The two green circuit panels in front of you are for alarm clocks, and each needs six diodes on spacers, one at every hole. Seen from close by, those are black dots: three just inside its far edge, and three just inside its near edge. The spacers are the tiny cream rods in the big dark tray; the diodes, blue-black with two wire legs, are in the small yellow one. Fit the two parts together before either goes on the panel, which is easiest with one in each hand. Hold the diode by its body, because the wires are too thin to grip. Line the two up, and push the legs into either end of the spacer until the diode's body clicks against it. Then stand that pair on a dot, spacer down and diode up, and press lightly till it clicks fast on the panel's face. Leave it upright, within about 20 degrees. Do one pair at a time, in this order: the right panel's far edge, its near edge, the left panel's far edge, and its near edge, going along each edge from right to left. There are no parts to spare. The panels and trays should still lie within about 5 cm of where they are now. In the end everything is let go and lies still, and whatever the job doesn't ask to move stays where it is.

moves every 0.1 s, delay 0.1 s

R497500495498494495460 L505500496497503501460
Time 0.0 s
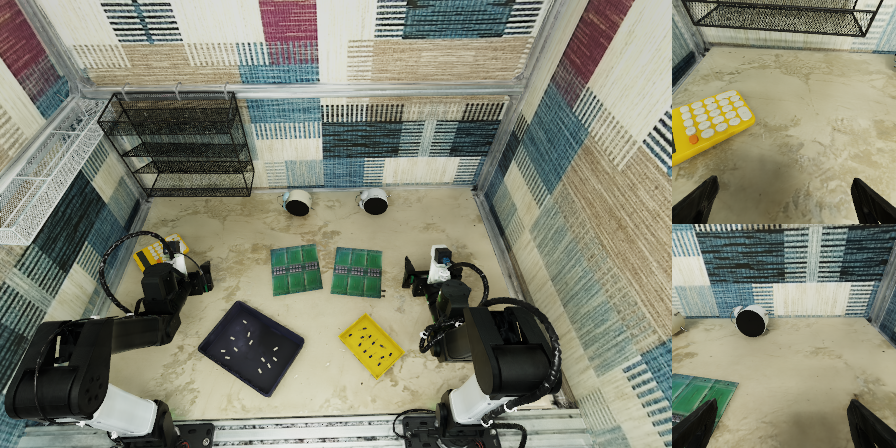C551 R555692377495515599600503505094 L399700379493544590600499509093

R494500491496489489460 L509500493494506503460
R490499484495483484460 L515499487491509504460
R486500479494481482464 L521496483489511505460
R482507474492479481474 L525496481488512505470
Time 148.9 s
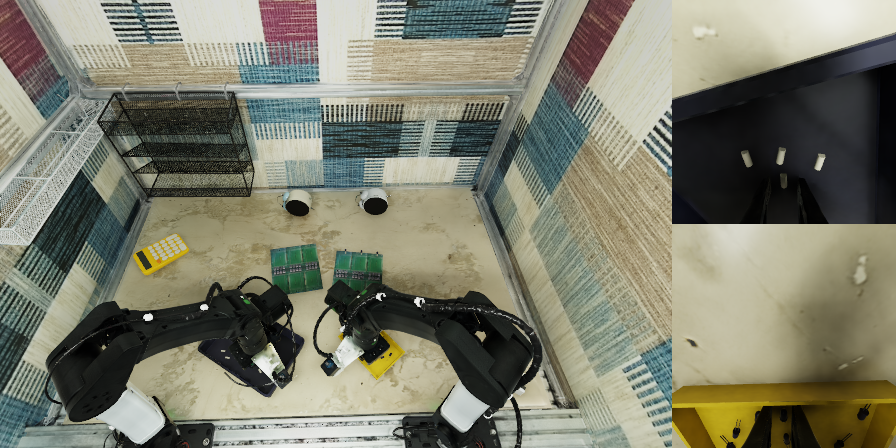C551 R513720326502600500439501579012 L452720323498600499427499431018

R502502498499500499495 L499501499499500500493
R502502497499500499495 L499501498499500501494
R503502496 L499501498499501501495
R504502496 L498501498499500501495
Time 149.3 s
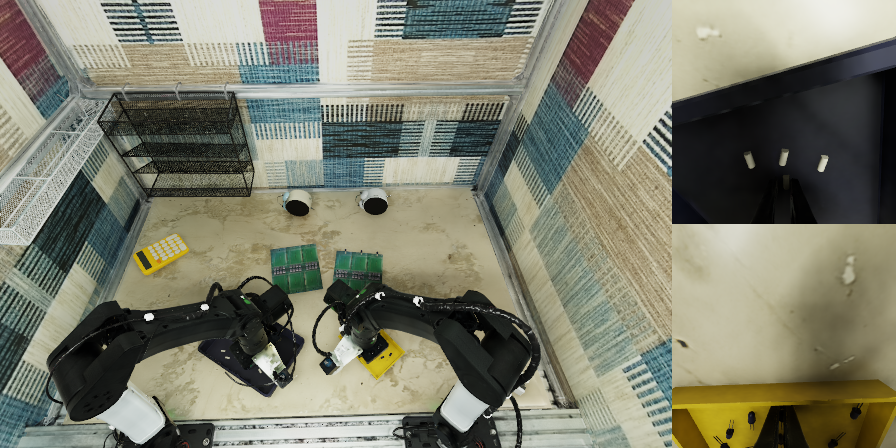C551 R512720326501600501439500579003 L452720323499600500427499431008

R504502496 L498501499499500501495
R504502496 L498501498
R504502496498500499506 L498501498
R504502496 L498501498
R503502496 L498501498
R503494496498501501500 L499493498498500499506
R503485496497502503500 L499485498497499497500
R502476496495504510500 L500477497494496490500
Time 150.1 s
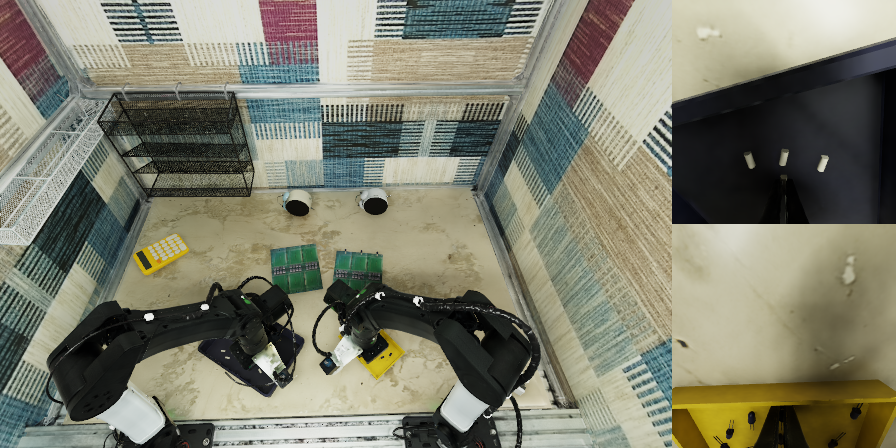C551 R513720326502600499440501580003 L452720322498600498427497431003

R499468498494506518500 L502468501493493483500
R490461506496508525500 L507462505493492476500
R484461508497507528500 L512460506493493474500
R480464510496506529500 L518464508492494473500
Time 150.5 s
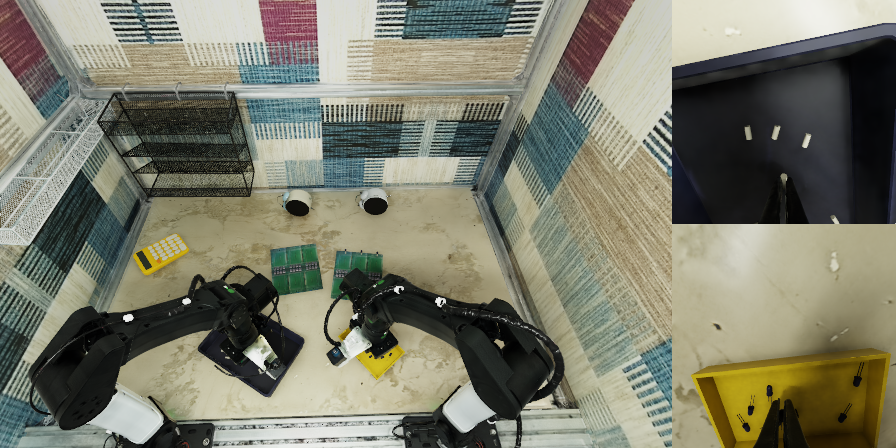C551 R515713325486599492448499585003 L450713323515598489436501423003

R476463513497506530500 L521466510492494473500
R474462517497507531500 L524469513492494472500
R471459521499507532500 L526471516492494472500
R470457523500507533500 L527475517492494472500
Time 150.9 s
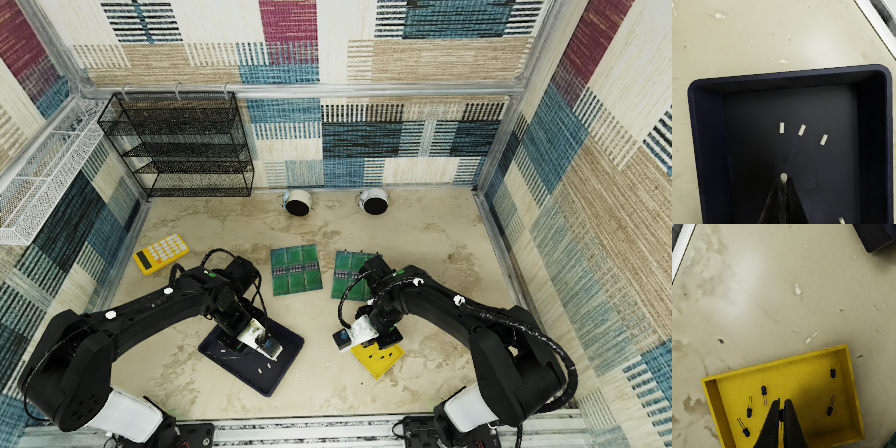C551 R512708327466593486456497590003 L453707326535592483444506418003

R469457525501507533500 L528478519492493472500
R469456526501507533500 L529479522493493471500
R469456528502508533500 L530478526494492470500
R470457529501509533500 L530477529495491470500
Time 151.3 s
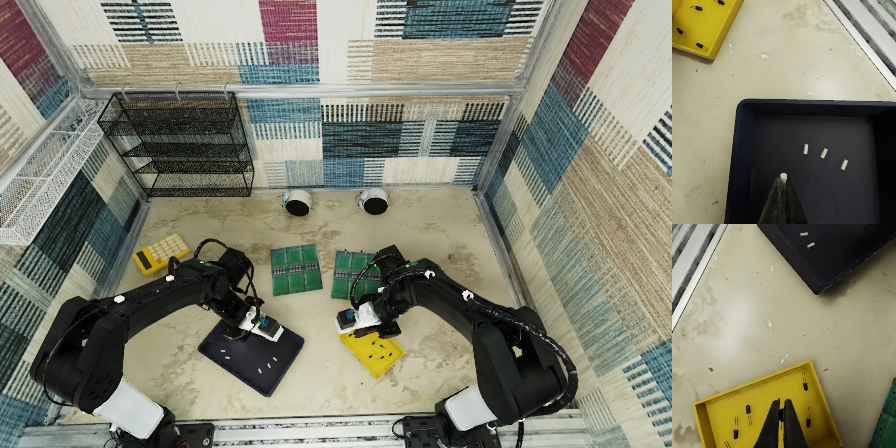C551 R507700331439578485467493594003 L460704330559577475454506411003

R471458529500509532500 L530477529495490470500
R472459528499509532500 L530476530496490470500
R474459527499509532500 L529476530495490470500
R475460526498509532500 L528477529494490470500
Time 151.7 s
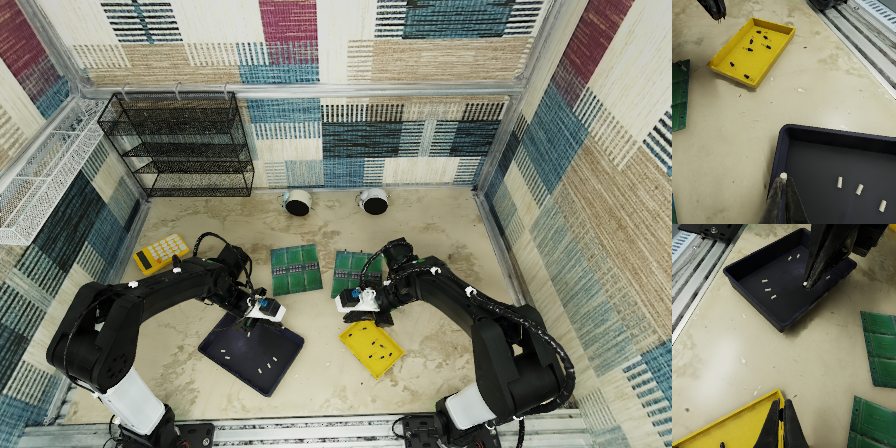C551 R500693337420559489479490597003 L467702337578558476466508406003

R476460526498509532500 L526478527493490471500
R475459527499509532500 L525478526493490471500
R475458529499509532500 L525476527494490471500
R474459529501509532500 L525475526495490471500
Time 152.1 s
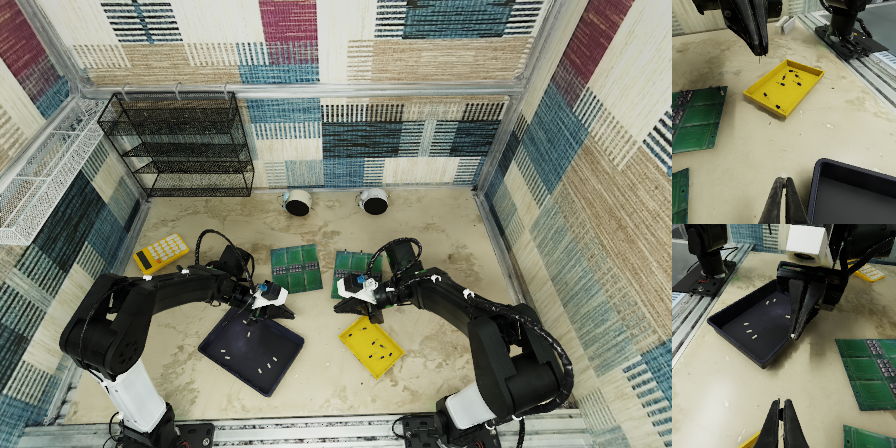C551 R495689341407537495493496600003 L473701343591536481479502402003

R474459527503508530500 L525472524497491473500
R476460523505506526500 L522470522500493476500
R478463517507505524500 L521467517502495478500
R481465514508504522500 L519467512504496480500
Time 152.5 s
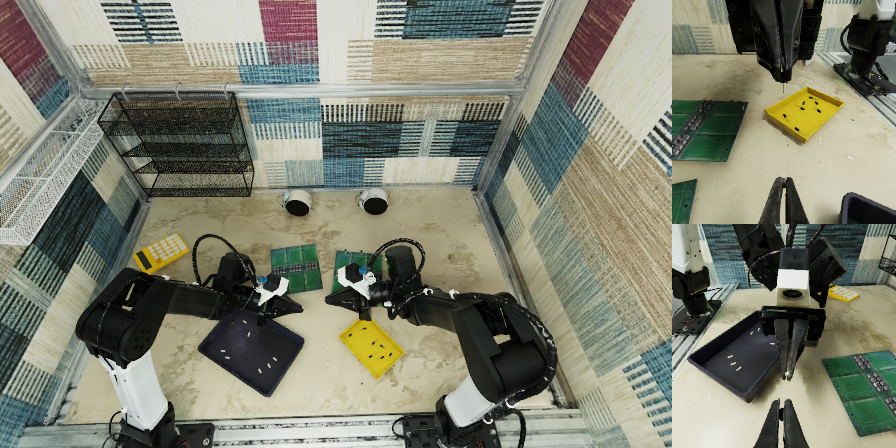C551 R489689346402520501502504600003 L478701347597519488489494401003

R485467511510504519500 L517467509505496482500
R488468510511505517500 L514468507506497484500
R492467510512505514500 L509469507508497487500
R493471509512505512500 L508472507508496490500
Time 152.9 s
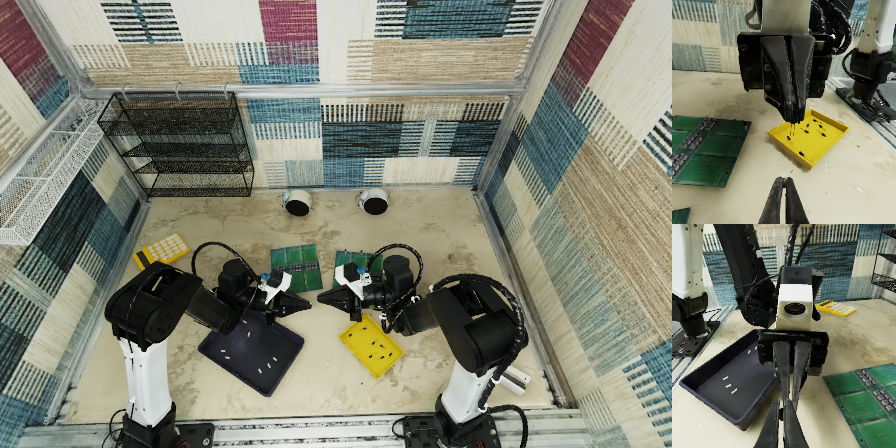C551 R486688347400509503503506600003 L482699348599507489490491401003

R493475509511504510500 L508476506508496492500
R493478508510504508500 L508481505507496494500
R495479507509503507500 L505485505507496495500
R497478507509503506500 L503486506507496496500
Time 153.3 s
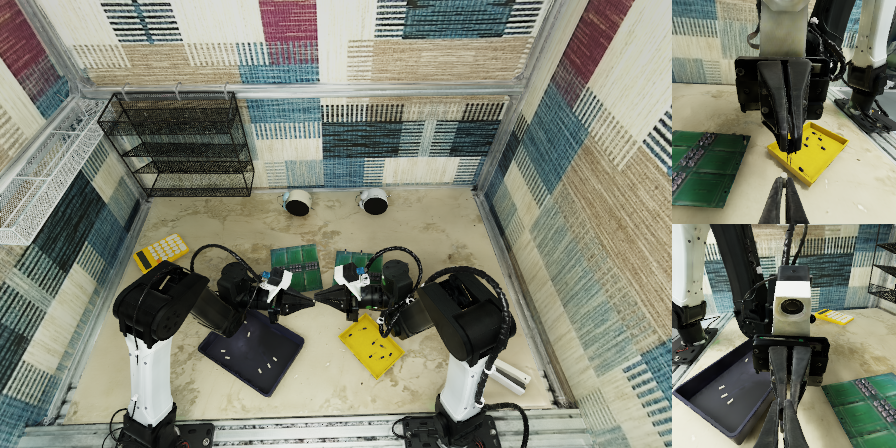C551 R484688347400505504504505600003 L484696348599503489489492401003

R497479507509503506500 L502487507507496496500
R498480507509503505500 L501488506507497497500
R498480507509503505500 L501488506507497497500
R498481506508503505500 L501489506507497497500
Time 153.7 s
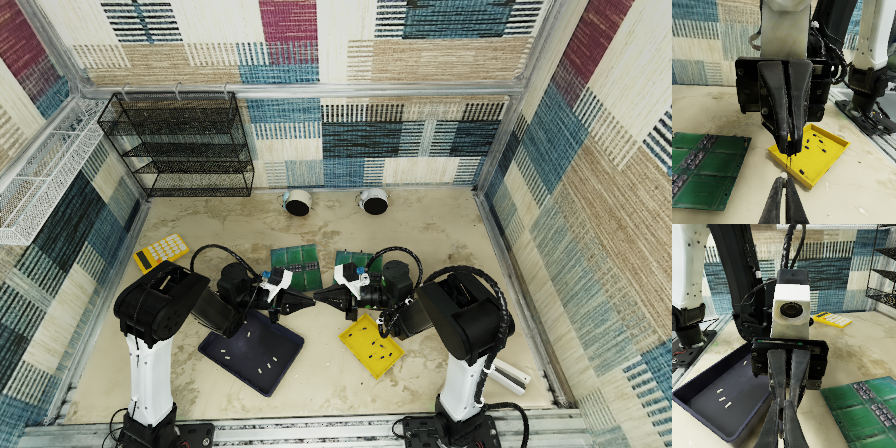C551 R484687348400504505505504600003 L484695348599503490490492401003

R498483505507502504500 L501489505507497497500
R498486503506501503500 L501490504506498497500
R499490502505501502500 L501492503504499498500
R500493501503500501500 L501495501
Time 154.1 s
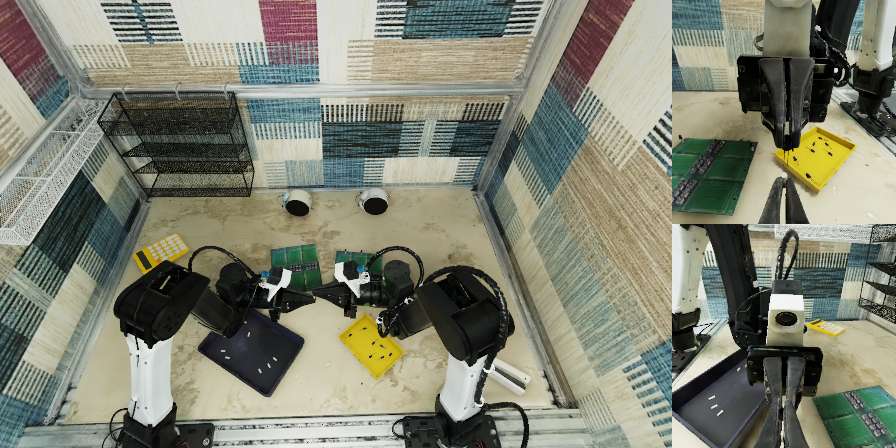C551 R484684349400501507507499600003 L484694349600501492492497400003

R500496500 L501497501
R500497500 L501497500
L501498500
L500498501
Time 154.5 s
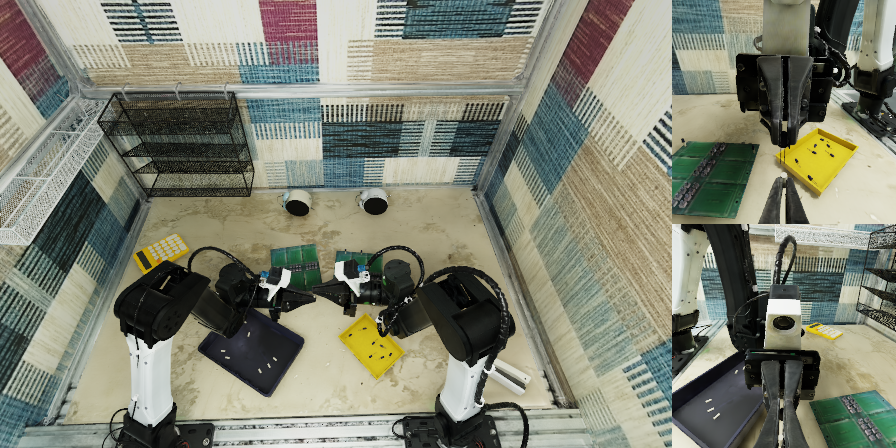C551 R483682349400500507507497600003 L484693349600501492492498400003

L500498501
hold
hold
hold
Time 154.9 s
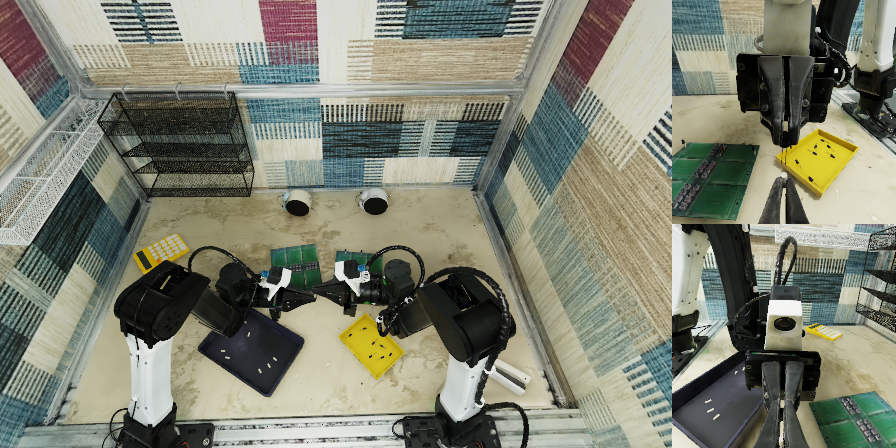C551 R483682349400500507507497600003 L484693349600500492492498400003

R501501500
R502501500
hold
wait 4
R500500499
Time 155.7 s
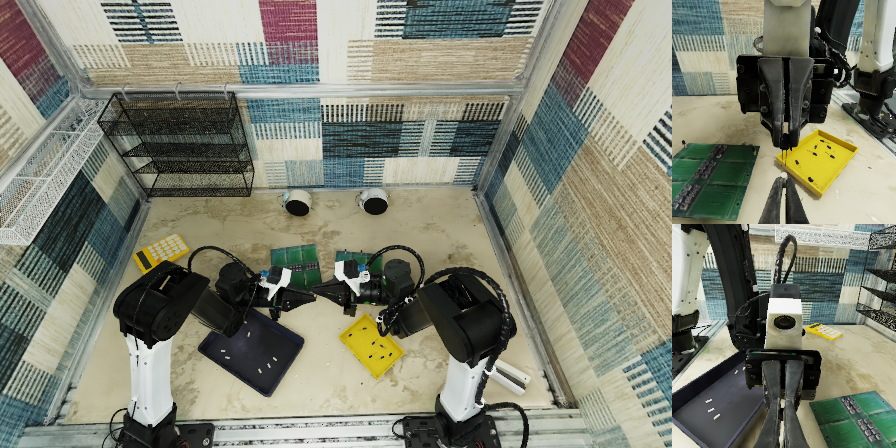C551 R483682349400500507507497600004 L484693349600500492492498400003

R500500498
hold
hold
R500502499
R500502499
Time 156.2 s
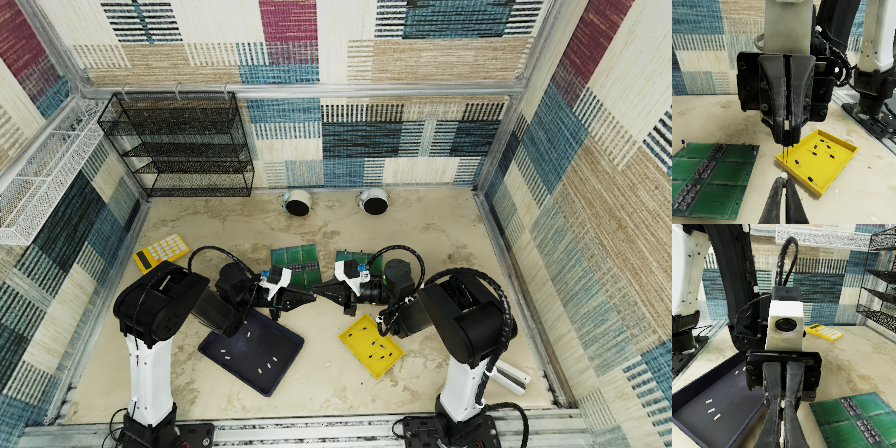C551 R483682349400500507507497600004 L484693349600500492492498400003

R500502499
R500502499
R500502499
R500502499
R500502499
R501502499
R501502500
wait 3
R499506500498500500500
R499510500497500499500
R499511501497500499500
R500512501496500499500
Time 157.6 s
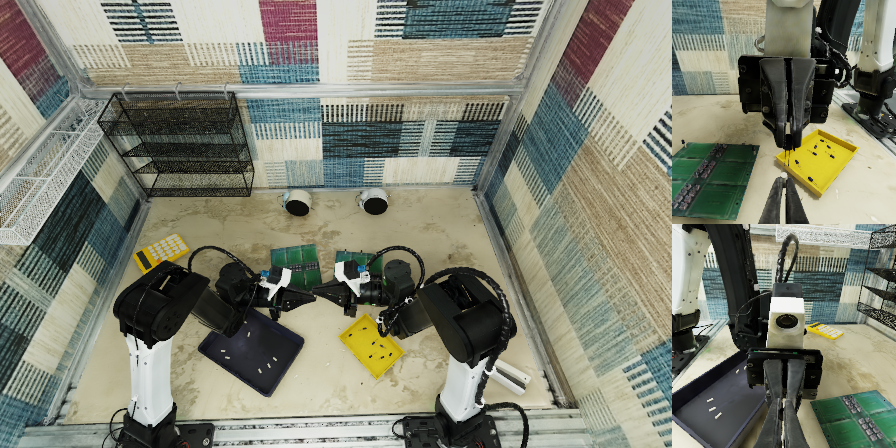C551 R484683349400500507507498600004 L484693349600500492492498400003

R499513502496500499500
R499513501496500499500
R499512501496500499500
R500510501497500499500
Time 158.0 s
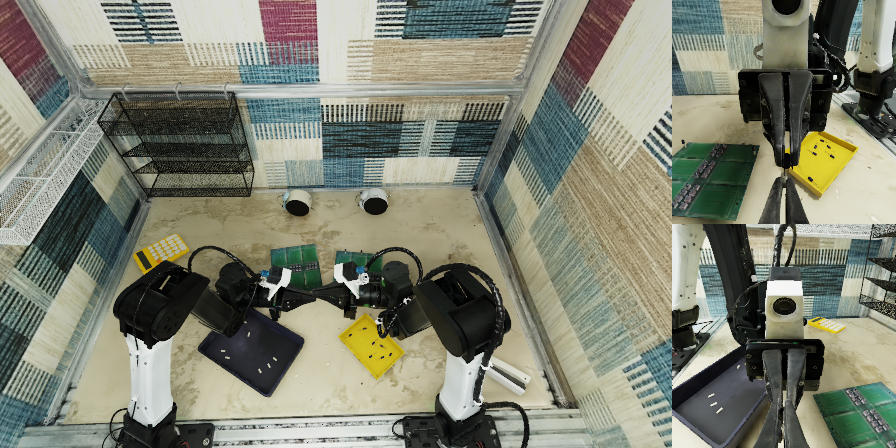C551 R483686349400502507507501600004 L484693349600500492492498400003

R500510501497500499500
R499510501497500499500
R499508500497500499500
R499507500
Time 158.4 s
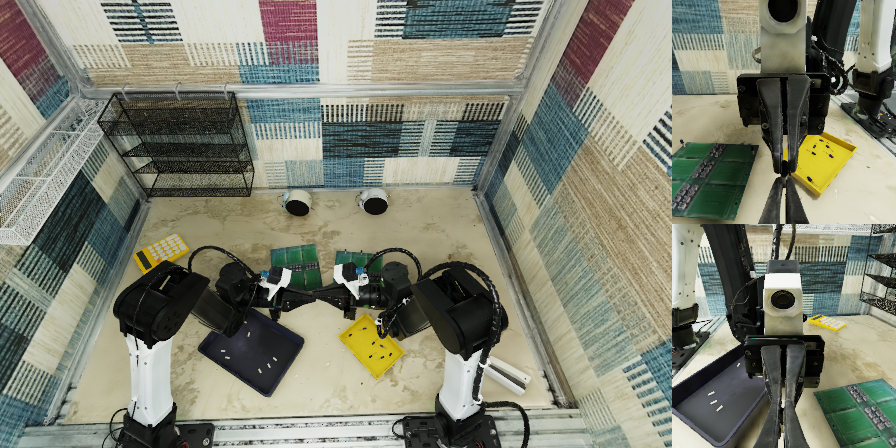C551 R483687349400502507507502600004 L484693349600501492492498400003

R500506501
R500506501
R500506501
R500506501
R500505501
hold
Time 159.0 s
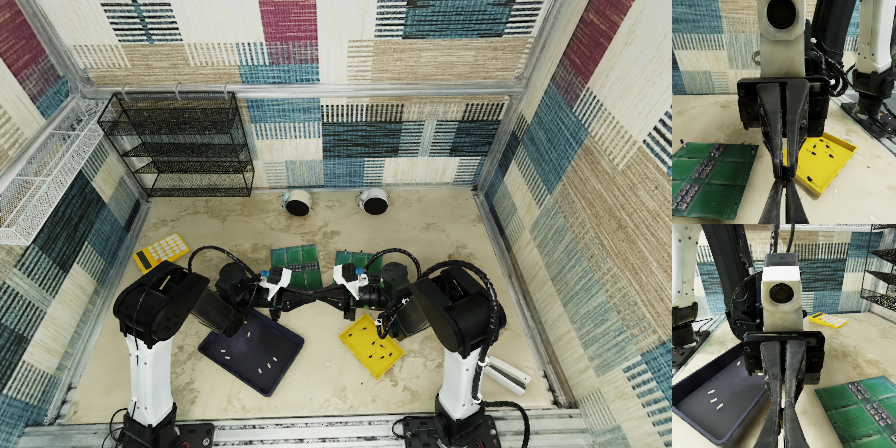C551 R483689349400503507507503600004 L484693349600501492492498400003

hold
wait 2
R500499500500500500540
R500497500501500500540
R502493500502500501535
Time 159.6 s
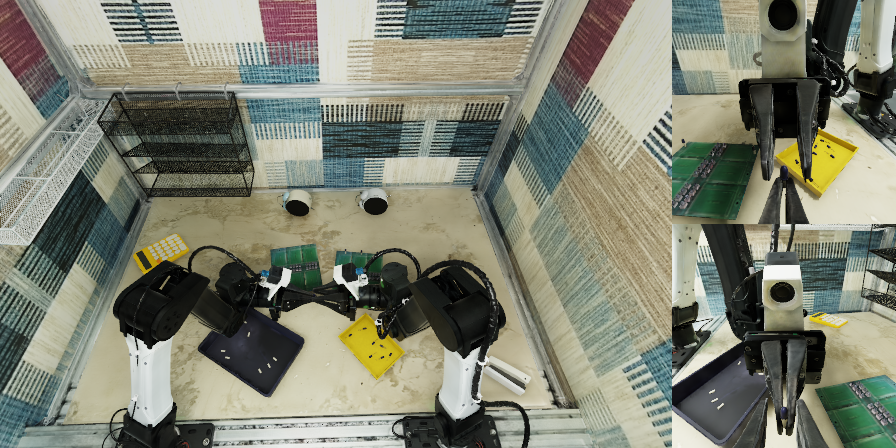C551 R483689349400503506506504600042 L484693350600500492492498400003

R504489500504500502513
R504486499503503494507
R503484499502505487500
R502481499502508480500
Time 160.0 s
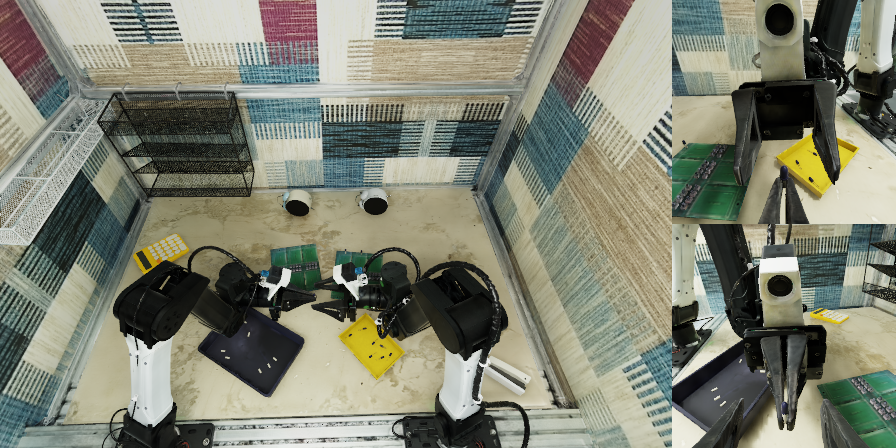C551 R484687349401508507507505600055 L484693350600500492492498400003

R501487501501510476500
R500499501497511473500
R502508500494511471500
R502510499494512470500
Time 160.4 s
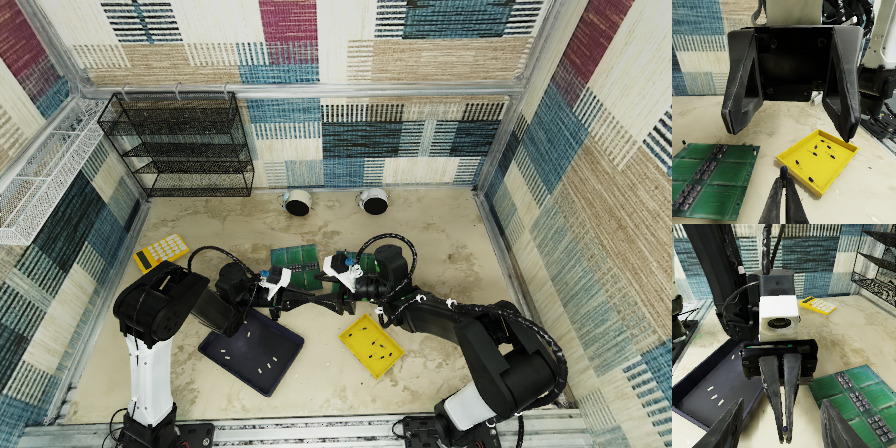C551 R483681349405528516517502599055 L484693350600500492492498400003

R502507499496511470500
R501505499498511470500
R502504500499512471500
R506506502500509478495
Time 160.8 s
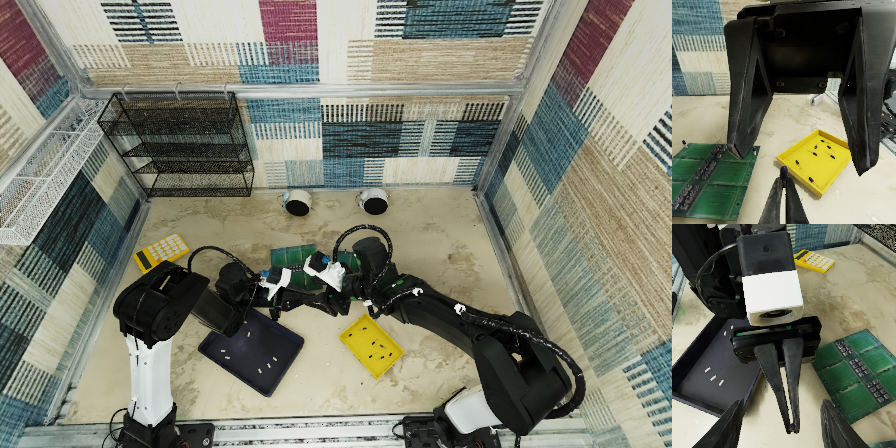C551 R480684348418554520526503597055 L484693350600500492492498400003

R510508504500507486495
R511510506500505491492
R508507508501503495492
R505503508502502497492
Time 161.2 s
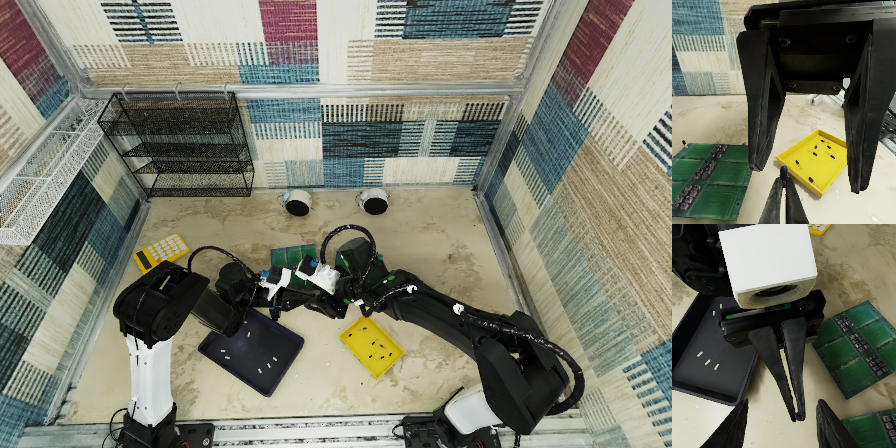C551 R482688347427565522531503595045 L484693350600500492492498400003

R503500509502502498492
R502497508503501499494
R501494507503501500500
R501491507504500501500
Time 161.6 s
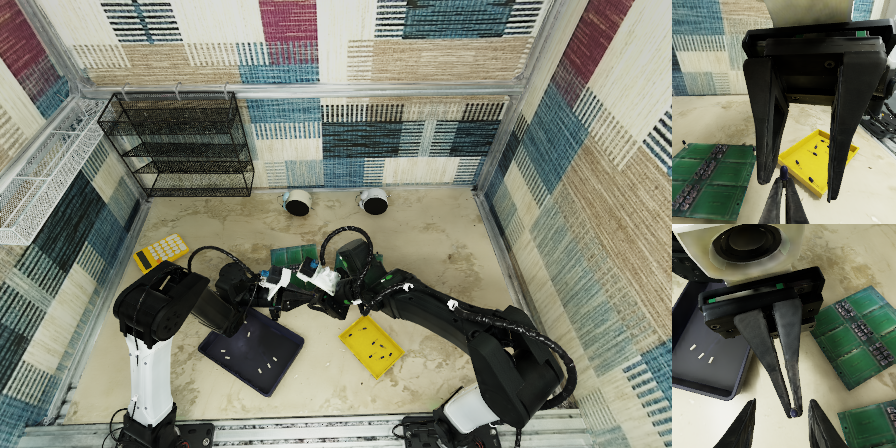C551 R483691348430568521532504595037 L484693350600500492492498400003

R500489507504500502500
R500489507504500502500
R499489506504500502500
R499489506505499502500
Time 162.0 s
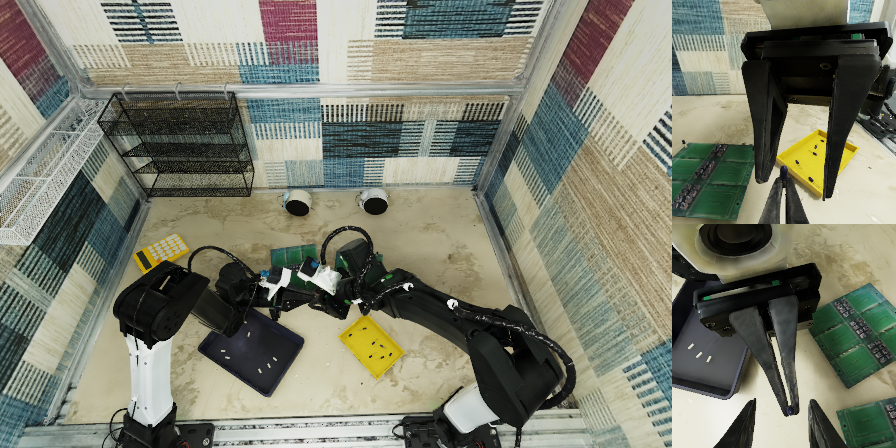C551 R483692348430568521533504594037 L484693350600500492492498400003

R499489505505499502500
R498489505504500502500
R498490503503500502500
R498491503503500502500
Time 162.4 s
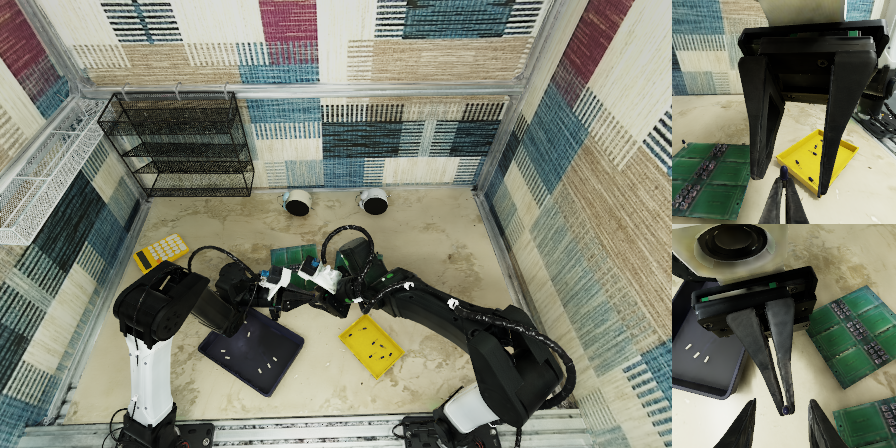C551 R483691349430568522532503595037 L484693350600500492492498400003

R499494501
R499494501
R499495501
R500497500
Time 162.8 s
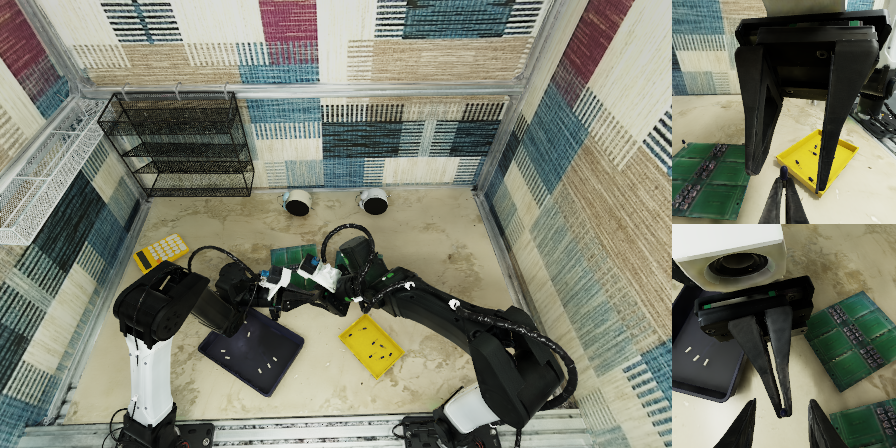C551 R483689350429566523532501595037 L484693350600500492492498400003

hold
hold
hold
hold
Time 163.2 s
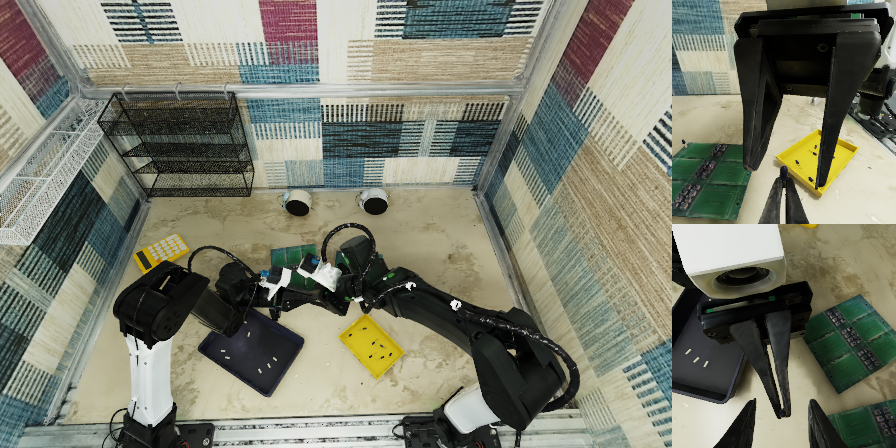C551 R483688350429566524532501595037 L484693350600500492492498400003

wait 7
R501502500
R501502500
R501502500499500499495
R501502500500500499495
R501502500500500499492
R501501500500500499492
R501501500499500499492
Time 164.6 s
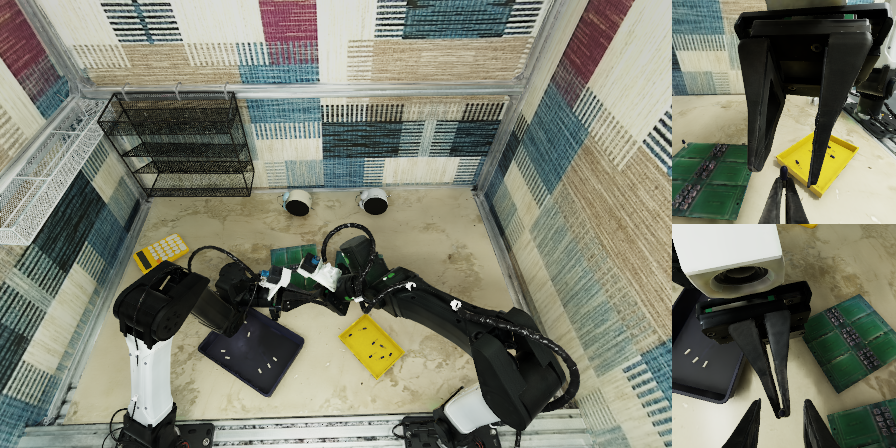C551 R483689350429566524532500595028 L484693350600500492492498400003

R501501500499500499492
R501501500499500499492
R501501500499500500492
R500500500500500500492
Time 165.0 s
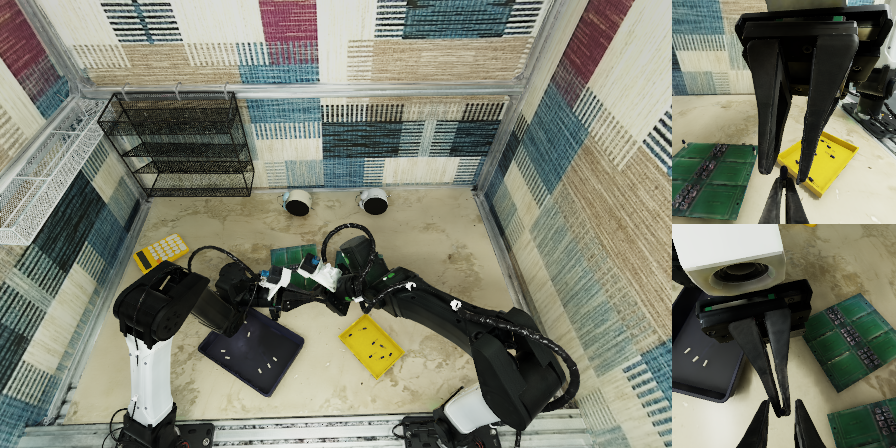C551 R483689350429566524532500595016 L484693350600500492492498400003

R500500500500500500494
R500500500500500500495
R500500500500500500495
R500500500500500500495
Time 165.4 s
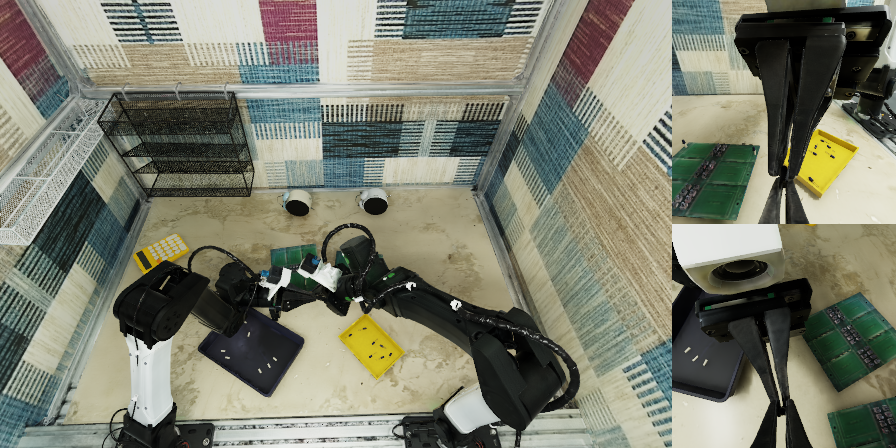C551 R483689350429566524532501595005 L484693349600500492492498400003

hold
hold
hold
R500500500500500500506 L500501500500500500528
L500501500500500500528
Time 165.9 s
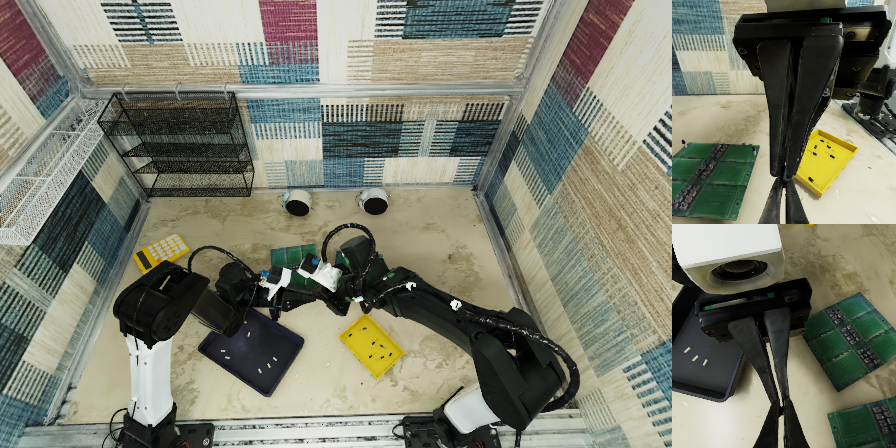C551 R483689350429566524532501595004 L484693349600500492492498400013

R502498500500503500500 L498502500500500500516
R504496500500505501500 L496503500
R516501506501511501500 L490502500
R528507512501517502500 L484500500
